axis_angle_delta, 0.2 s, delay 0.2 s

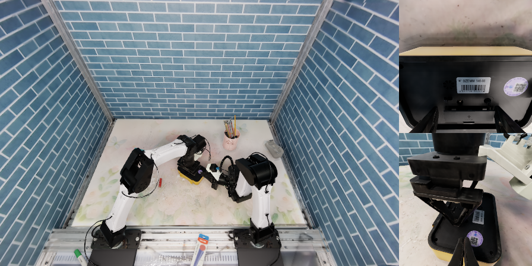R 294 -77 54, 39 90 -21, 92 -39 2, 0. L 320 -1 50, 0 -1 -100, -57 -82 1, 64. Camera -135 -42 899, 65 -1 -76, -1 -100 1

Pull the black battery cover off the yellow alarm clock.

right position: -0.2 -0.1 -0.5; rotation: -0.50 0.87 0.00 1.7
left position: -0.2 0.0 -0.3; rotation: 0.73 0.39 -0.57 0.5; gripper: 5.0
